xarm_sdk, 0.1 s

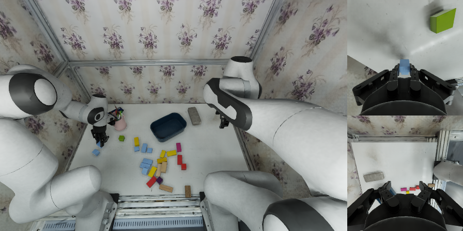R 328 -314 309, -3 -2 -100, -100 1 3, 85. L 349 391 52, -39 21 -90, -49 -87 1, 27. Camera -124 -66 895, 64 -2 -77, -2 -100 1
right.set_servo_cartesian([328.5, -313.9, 309.1, 178.5, -1.1, -90.5])
right.set_gripper_position(850)
left.set_servo_cartesian([348.9, 391.5, 51.7, 179.5, 26.1, -29.8])
left.set_gripper_position(273)

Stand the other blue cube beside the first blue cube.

left.set_servo_cartesian([349.7, 391.3, 51.4, 179.6, 26.1, -29.7])
left.set_gripper_position(1)
